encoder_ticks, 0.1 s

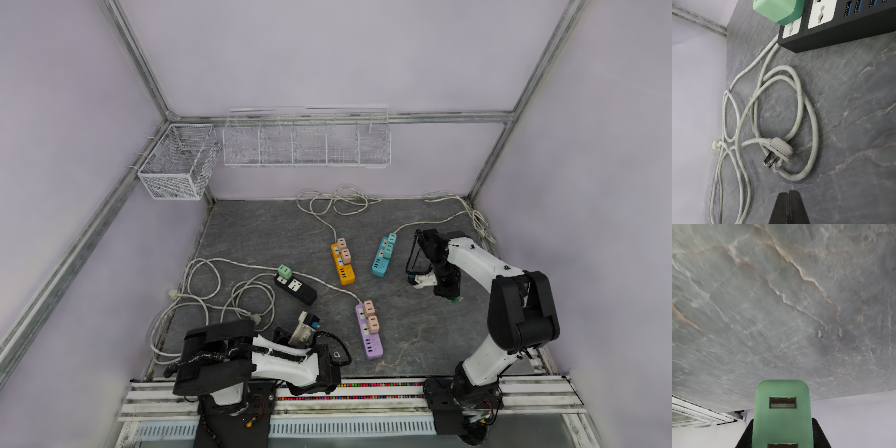R joints 11 97 67 -72 23 -58, 257 -322 87, -12 -41 -91, 94 -33 3, 26. L joints -84 94 38 -74 -56 -71, 151 203 85, 77 45 -45, -14 -57 -81, 0. Camera -109 41 884, 63 -1 -77, -2 -100 0
2169,3154,2811,1234,2310,1388,26,1097,3117,2482,1205,1414,1237,0

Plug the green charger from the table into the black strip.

2206,3127,2824,1259,2202,1419,0,1097,3117,2482,1205,1414,1237,0
